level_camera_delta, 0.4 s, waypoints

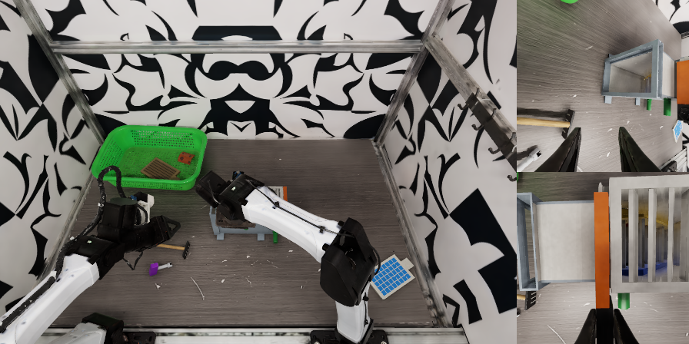R -51 728 402, -1 93 36, 100 2 -2, 13. L -236 748 380, 47 69 55, 79 -61 8, 34. Camera 884, 1 79 62, 100 -1 0

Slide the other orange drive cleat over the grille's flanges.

R500498509500499499498 L500500500500500500501
